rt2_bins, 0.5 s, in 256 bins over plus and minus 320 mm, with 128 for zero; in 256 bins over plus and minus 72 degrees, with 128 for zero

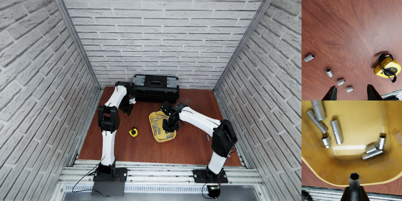R 248 -49 114, -8 17 -98, -11 -98 -16, 11. L 392 249 110, -21 3 -98, -51 -86 8, 42. Camera -113 66 891, 63 0 -78, 1 -100 1

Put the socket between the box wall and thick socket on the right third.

0 129 69 125 129 127 132 243 108 75 128 91 114 57 139
